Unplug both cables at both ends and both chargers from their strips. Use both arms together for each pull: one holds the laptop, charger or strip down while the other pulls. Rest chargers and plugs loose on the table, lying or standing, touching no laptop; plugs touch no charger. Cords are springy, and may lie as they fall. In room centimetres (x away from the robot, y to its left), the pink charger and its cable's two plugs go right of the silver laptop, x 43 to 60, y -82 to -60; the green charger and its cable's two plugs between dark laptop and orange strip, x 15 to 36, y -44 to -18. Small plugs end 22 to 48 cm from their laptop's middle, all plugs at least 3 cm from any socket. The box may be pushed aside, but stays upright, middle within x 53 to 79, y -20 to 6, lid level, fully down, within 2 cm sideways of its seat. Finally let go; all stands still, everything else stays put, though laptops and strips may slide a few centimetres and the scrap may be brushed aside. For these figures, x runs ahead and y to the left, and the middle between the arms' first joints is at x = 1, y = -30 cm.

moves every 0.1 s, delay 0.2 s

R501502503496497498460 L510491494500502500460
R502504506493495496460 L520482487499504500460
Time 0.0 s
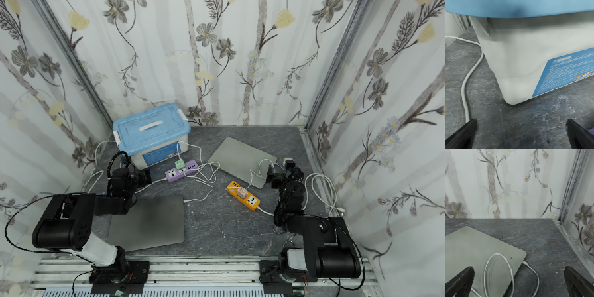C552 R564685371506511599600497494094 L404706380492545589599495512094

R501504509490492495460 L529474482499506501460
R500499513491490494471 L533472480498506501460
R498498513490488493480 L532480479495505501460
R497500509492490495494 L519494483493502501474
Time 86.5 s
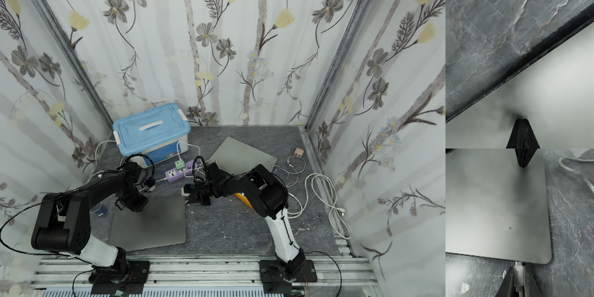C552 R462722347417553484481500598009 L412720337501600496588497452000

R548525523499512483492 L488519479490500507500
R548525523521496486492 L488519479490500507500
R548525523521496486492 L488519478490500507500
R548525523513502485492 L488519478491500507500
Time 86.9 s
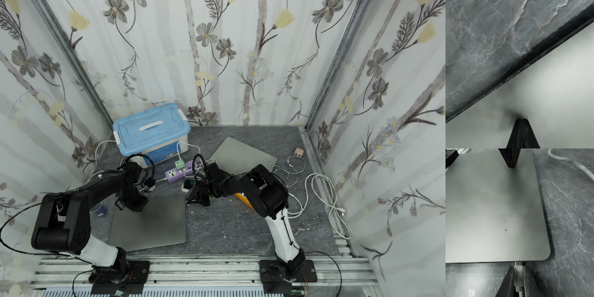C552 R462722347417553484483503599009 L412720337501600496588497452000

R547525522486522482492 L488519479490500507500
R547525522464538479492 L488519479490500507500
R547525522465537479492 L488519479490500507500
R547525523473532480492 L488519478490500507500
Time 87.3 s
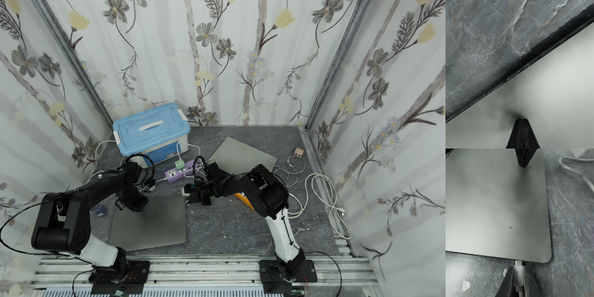C552 R462722347417553484481500598009 L412720337501600496587497452000

R547525523490519482492 L488519479490500507500
R547525523503509484492 L488519479490500507500
R547525523504509484492 L488519479490500507500
R547525523502511484492 L488519478490500507500
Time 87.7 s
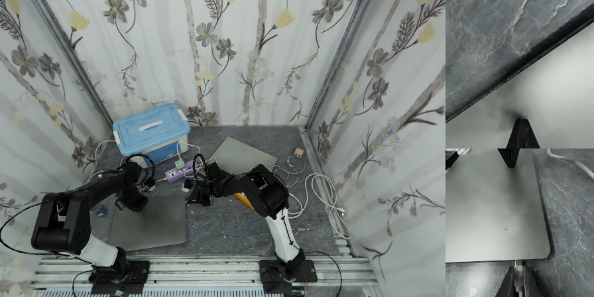C552 R462722347417553484487510599009 L413720337501600496587497452000

R546525523498513483492 L488519479490500507500
R546525523497514483492 L488519479490500507500
R546525523496515483492 L488519479490500507500
R546525523495516483492 L487519478490500507500
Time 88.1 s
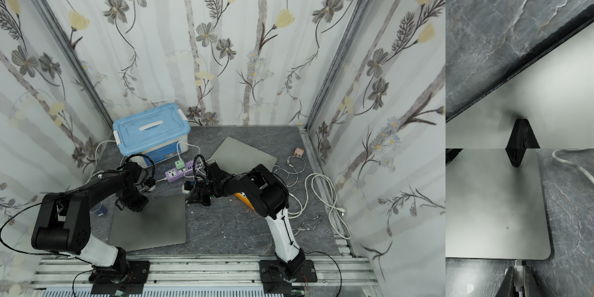C552 R462722347417553484483503598009 L413720337501600496587497452000

R546525523495516483492 L487519479491500507500
R546525523495516483492 L488519479491500507500
R546525523504509484492 L488519479490500507500
R546525522513502485492 L488519479490500507500
R546525523511504485492 L488519479490500507500
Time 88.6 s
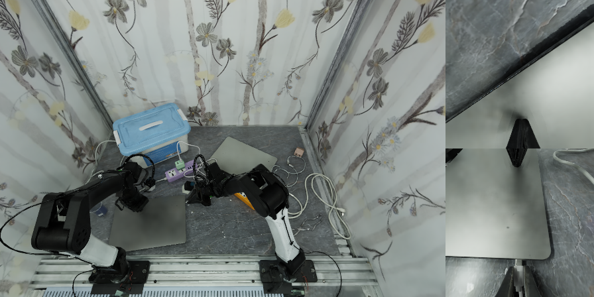C552 R463722347417553484482501598009 L413720337501600496587497452000

R545525522506508484492 L488519479490500507500
R532525514484521483492 L488519479490500507500
R520525502464532482492 L487519479490500507500
R518525499466530483492 L488519478490500507500
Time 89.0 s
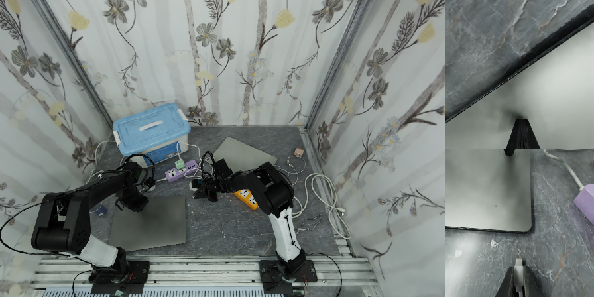C552 R470722354417555490484494599009 L413720337501600496587497452000

R518524498475522485492 L488519478490500507500
R518525497502501487492 L488519479490500507500
R518525496525483489492 L488519479490500507500
R518525496525483489492 L487519479490500507500
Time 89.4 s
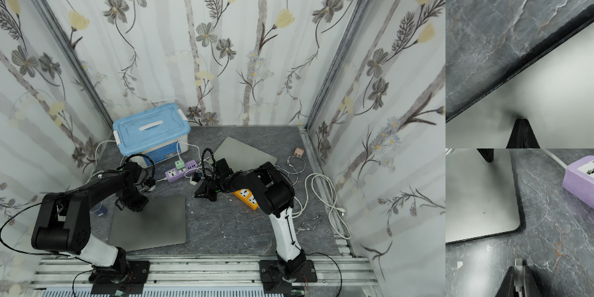C552 R470722354417555491499515599009 L413720337501600496587497452000

R518524497517490489492 L488519478490500507500
R518524498489511486492 L488519479490500507500
R518524498466529484492 L487519479490500507500
R518525498466529484492 L488519479490500507500
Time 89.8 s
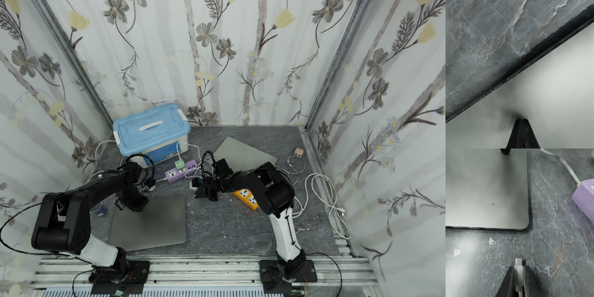C552 R470722354417556491485494599009 L413720337501600496587497452000

R518524498475522485492 L488519478490500507500
R519525497493507487492 L488519478490500507500
R519525496507497488492 L488519479490500507500
R519525496508496488492 L487519479490500507500
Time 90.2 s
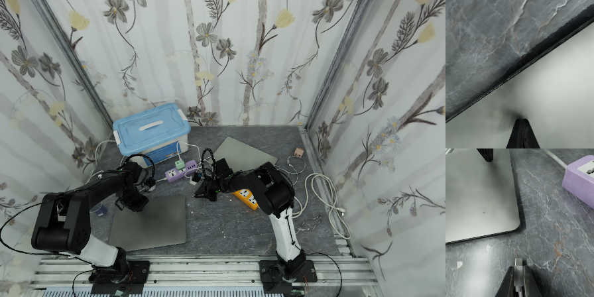C552 R470722354417556492500515599009 L413720337501600496587497452000

R519525497504499488492 L487519479490500507500
R518525497500502487492 L488519479490500507500
R518525497498504487492 L488519479490500507500
R518524497497504487492 L488519479490500507500
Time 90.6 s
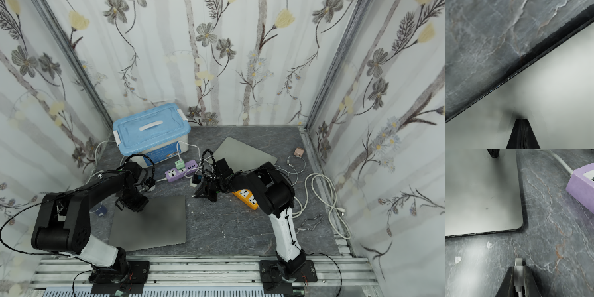C552 R470722354417556491494506600009 L413720337501600496587497452000

R518524497496505487492 L488519478490500507500
R518524497496505487492 L487519478490500507500
R518524497496505487492 L488519479490500507500
R514518499497504490492 L490514484493500505500
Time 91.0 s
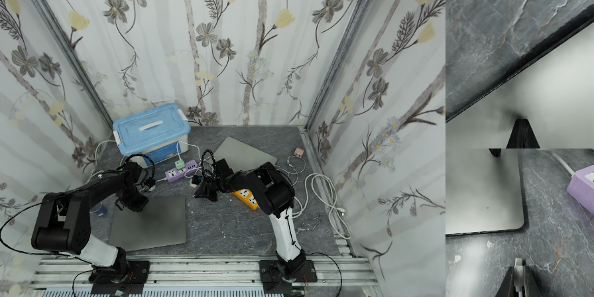C552 R470722354418556491493505600009 L413720337501600496587497452000

R511512500498503493492 L493508489495500504500
R507506501499502496492 L496504493497500502500
R503499502500502499492 L499499497499500501500
R510490500501497496492 L499490499504499499500
R518482496501492493492 L499482500508498497500
R531480492503486491492 L500471504515497495500
